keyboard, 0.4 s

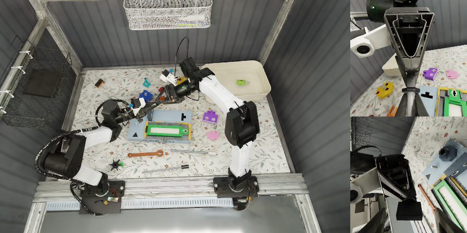R -79 726 503, -86 47 -19, 35 83 43, 66. L -115 744 494, 93 0 37, 35 31 -88, 8. Camera 959, -2 86 50, 100 3 0

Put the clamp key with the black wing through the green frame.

R> a2 f1 L> x8
